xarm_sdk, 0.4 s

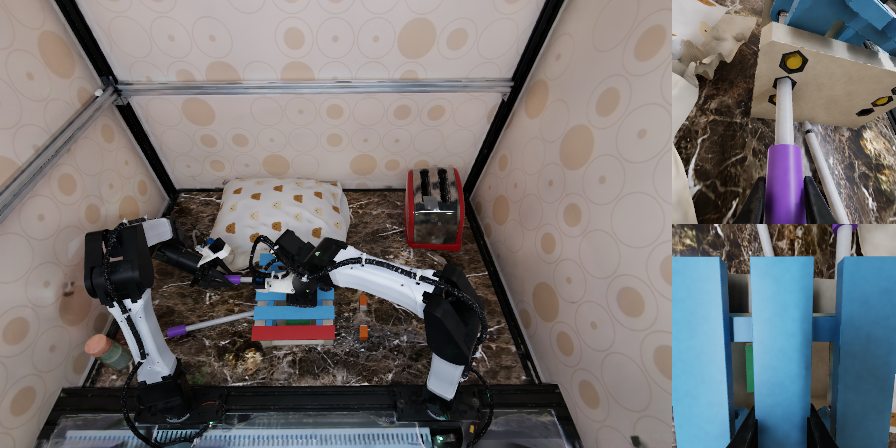R 223 42 149, 19 34 -92, 98 1 20, 32. L 304 241 84, -16 -83 -53, -96 2 26, 25. Camera -151 -56 866, 64 -1 -76, -1 -100 0
right.set_servo_cartesian([223.1, 41.8, 149.4, 167.6, -19.3, 94.6])
right.set_gripper_position(286)
left.set_servo_cartesian([303.9, 240.7, 83.8, 153.5, -53.7, -69.2])
left.set_gripper_position(226)

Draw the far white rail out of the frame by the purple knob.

right.set_servo_cartesian([223.1, 41.8, 149.4, 167.7, -19.2, 94.4])
right.set_gripper_position(248)
left.set_servo_cartesian([303.9, 240.6, 83.8, 153.4, -53.7, -69.2])
left.set_gripper_position(197)
